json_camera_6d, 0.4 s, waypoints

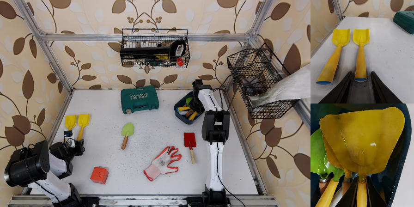R 267 49 1066, 15 49 86, 76 50 -41, 18. L -440 216 954, -3 -36 93, 100 -6 1, 46. Camera 889, -1 -64 -76
{"right": {"position": [0.267, 0.049, 1.066], "rotation": [0.629, -0.718, 0.298, 0.764, 0.499, -0.410], "gripper": 0.018}, "left": {"position": [-0.440, 0.216, 0.954], "rotation": [-0.052, -0.931, -0.362, 0.998, -0.059, 0.009], "gripper": 0.046}}

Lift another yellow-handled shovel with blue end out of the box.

{"right": {"position": [0.266, -0.002, 1.006], "rotation": [0.626, -0.744, 0.231, 0.764, 0.528, -0.371], "gripper": 0.000}, "left": {"position": [-0.443, 0.157, 0.901], "rotation": [-0.026, -0.898, -0.439, 0.999, -0.039, 0.019], "gripper": 0.046}}
